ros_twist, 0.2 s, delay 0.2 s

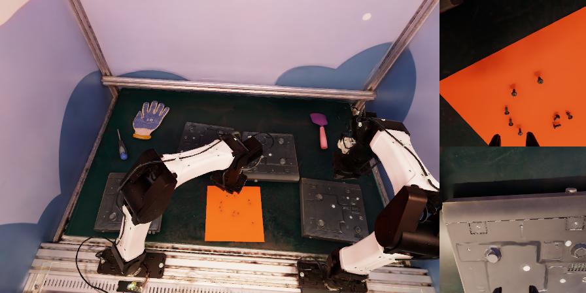R 286 -340 142, -1 1 -100, -12 -99 0, 19. L 242 24 75, -3 2 -100, -42 -91 -1, 19. Camera -92 43 851, 55 2 -84, 6 -100 2

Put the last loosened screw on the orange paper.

right_twist: {linear: {x: 0.000, y: 0.000, z: 0.000}, angular: {x: 0.00, y: 0.00, z: 0.00}}
right_gripper: {position: 0.020}
left_twist: {linear: {x: 0.018, y: 0.136, z: 0.024}, angular: {x: 0.00, y: 0.00, z: 0.22}}
left_gripper: {position: 0.020}
